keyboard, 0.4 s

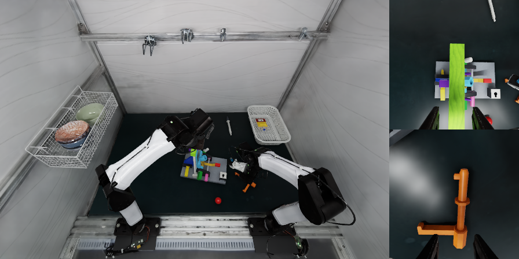R 270 810 344, 8 100 4, 63 -8 78, 37. L -9 566 409, 12 85 51, 98 -3 -18, 39. Camera 862, -1 76 65, 100 1 0

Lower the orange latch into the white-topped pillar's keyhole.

R> d1 f13 w1 x1 L> x1
